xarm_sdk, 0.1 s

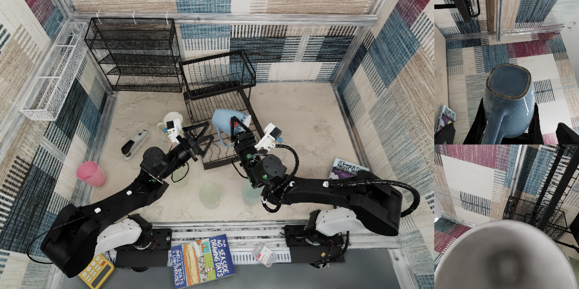R 278 -31 305, 93 32 20, 27 -18 -95, 80. L 265 60 288, 60 -78 18, -15 11 98, 93. Camera -156 28 920, 51 0 -86, -2 -100 -2
right.set_servo_cartesian([278.3, -31.2, 304.7, -77.8, -14.7, -74.1])
right.set_gripper_position(735)
left.set_servo_cartesian([264.6, 60.3, 288.2, 79.7, -3.2, 37.9])
left.set_gripper_position(850)

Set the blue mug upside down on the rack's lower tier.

right.set_gripper_position(356)
left.set_servo_cartesian([289.7, 33.7, 299.5, 80.8, -4.0, 35.4])
